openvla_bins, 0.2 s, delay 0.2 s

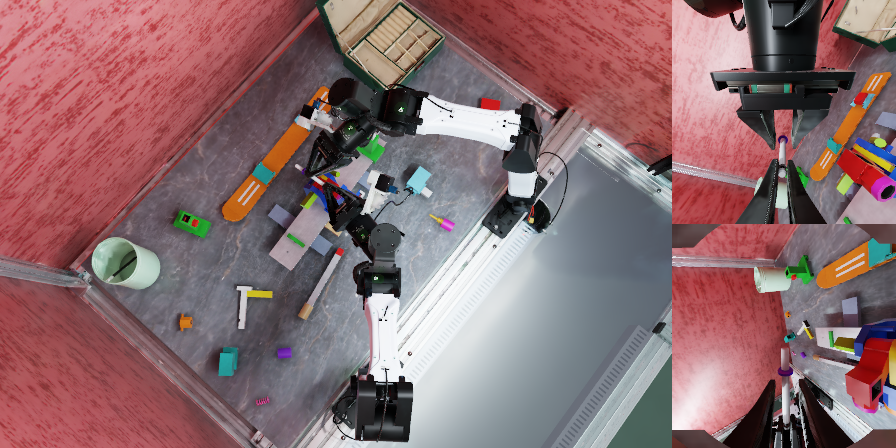R -47 -112 1093, -69 63 37, 42 -8 91, 22. L -13 -74 1080, -62 -76 22, 41 -7 91, 7. Camera 1323, 0 -20 -98

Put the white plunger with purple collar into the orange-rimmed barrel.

139 118 122 131 129 127 64 142 143 126 115 115 134 0
